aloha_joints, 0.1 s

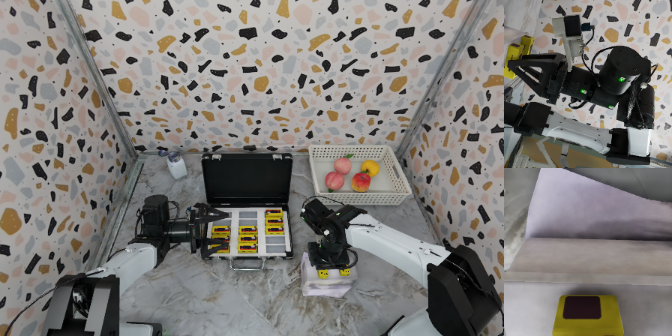R joints 35 88 61 -62 -1 32, 210 -155 83, 0 0 -100, 6 -100 0, 24. L joints -3 78 32 17 80 -83, 258 125 200, 10 -99 -7, 35 -3 93, 94. Camera -126 47 873, 67 0 -74, 1 -100 0
[-0.053, 1.358, 0.567, 0.301, 1.404, -1.450, 0.99, 0.607, 1.542, 1.056, -1.084, -0.018, 0.559, 0.26]

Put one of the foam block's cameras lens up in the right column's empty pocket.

[-0.053, 1.358, 0.567, 0.301, 1.404, -1.450, 1.00, 0.607, 1.489, 1.136, -1.162, -0.040, 0.534, 0.15]
